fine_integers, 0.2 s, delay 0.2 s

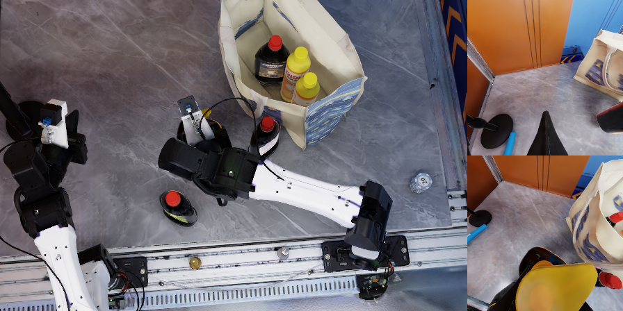R 254 57 258, 72 16 -68, 27 -96 7, 34. L 304 306 258, 90 -29 -33, -30 -95 1, 0. Camera -112 13 1376, 27 -2 -96, -8 -100 0
25450,5687,25802,-27990,-4326,-12440,3396,30388,30582,25847,23947,-3575,16999,0

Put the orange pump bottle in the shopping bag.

26117,5930,31427,-26809,-3580,-14097,0,30412,30565,25853,23936,-3588,17006,0
